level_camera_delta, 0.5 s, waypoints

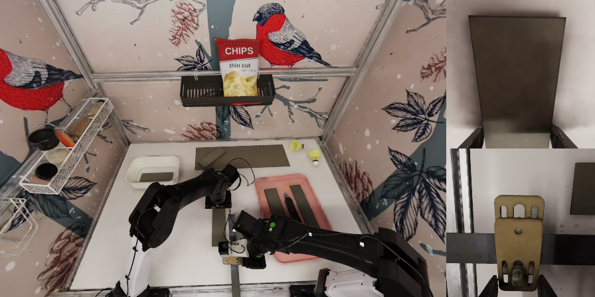R 68 751 173, -30 95 -8, -2 8 100, 33. L -25 794 390, 0 99 11, 100 0 3, 56. Camera 811, -1 73 68, 100 1 0

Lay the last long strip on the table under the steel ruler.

R500500500500500500486 L500499498499500500488
